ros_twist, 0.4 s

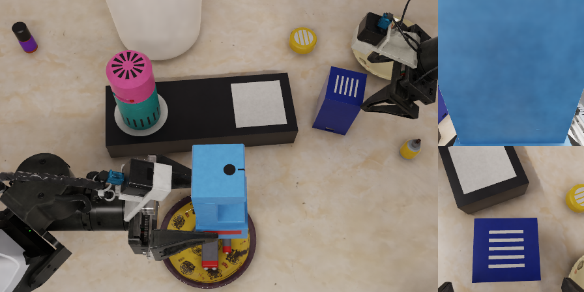R 394 -257 132, 16 55 -82, 96 -27 1, 87. L 169 2 198, 0 -100 -1, -100 0 2, 64. Camera 3 -2 745, 41 -2 -91, -1 -100 2

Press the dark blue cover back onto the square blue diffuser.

right_twist: {linear: {x: 0.009, y: 0.025, z: -0.048}, angular: {x: 0.00, y: 0.01, z: -0.01}}
right_gripper: {position: 0.087}
left_twist: {linear: {x: 0.000, y: 0.000, z: 0.000}, angular: {x: 0.00, y: 0.00, z: 0.00}}
left_gripper: {position: 0.023}
